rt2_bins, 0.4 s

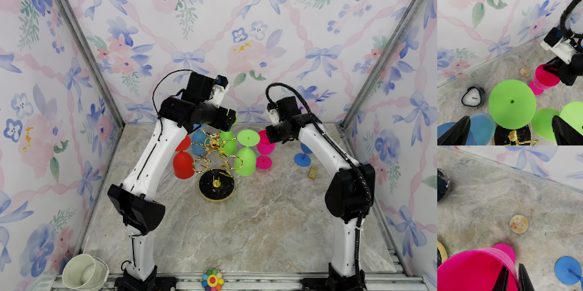R 524 -148 177, 53 16 -83, 32 -95 2, 12. L 460 61 354, 63 -43 -65, -54 -84 3, 92. Camera -110 62 902, 62 1 -78, 1 -100 -1

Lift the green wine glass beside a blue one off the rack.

0 128 128 128 129 127 128 255 128 128 128 128 127 128 1
